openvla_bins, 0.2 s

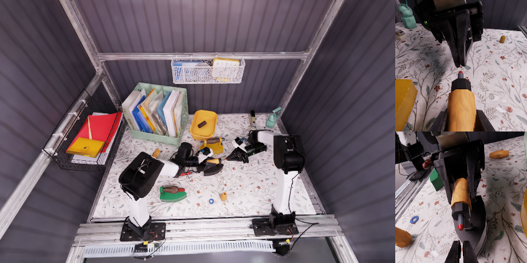R 174 147 883, -93 37 7, -17 -58 79, 1. L 82 166 877, 94 7 34, 17 75 -63, 28. Camera 883, 0 -63 -78

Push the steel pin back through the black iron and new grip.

128 128 128 128 128 128 5 128 128 128 128 128 128 51
